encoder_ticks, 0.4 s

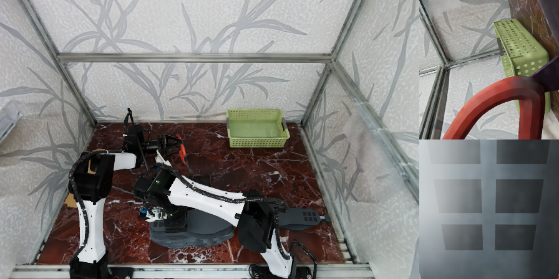R joints 68 118 110 -87 2 -24, 153 37 132, 0 -10 -99, 100 0 0, 65. L joints -8 130 78 37 71 117, 480 70 135, 15 -99 -7, 22 10 -97, 57. Camera -124 -59 888, 64 0 -76, 0 -100 0
2816,3395,3298,1064,2072,1777,65,1955,3524,2931,2475,2859,3383,57

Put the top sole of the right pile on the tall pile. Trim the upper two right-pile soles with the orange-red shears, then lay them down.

2816,3395,3298,1065,2074,1777,86,1955,3524,2931,2475,2860,3383,16
